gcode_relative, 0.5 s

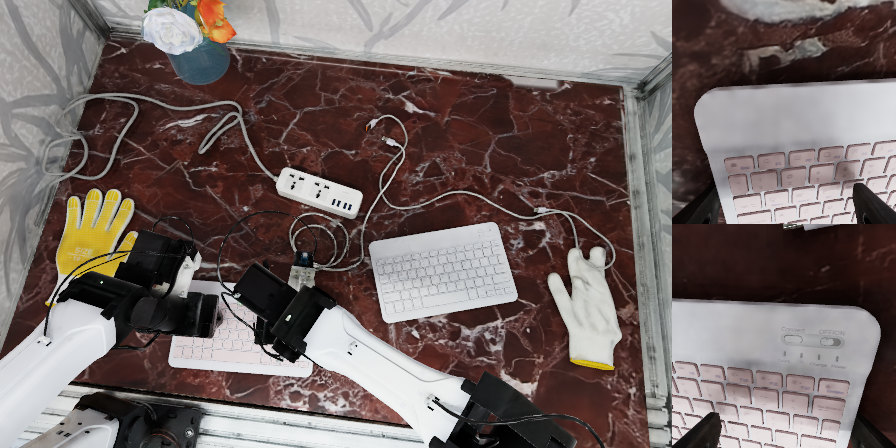R 182 76 20, 0 16 -99, 5 -99 -16, 79. L 178 249 19, 1 -15 -99, 5 -99 15, 79. Camera 141 2 777, 29 3 -96, 12 -99 0

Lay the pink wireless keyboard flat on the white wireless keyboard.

T1 G91 G1 X2.5 Y13.2 Z62.0 A8.5 B-0.5 C1.0 S80.0
T2 G91 G1 X-0.4 Y-7.0 Z42.6 A-8.3 B-0.3 C0.0 S79.4
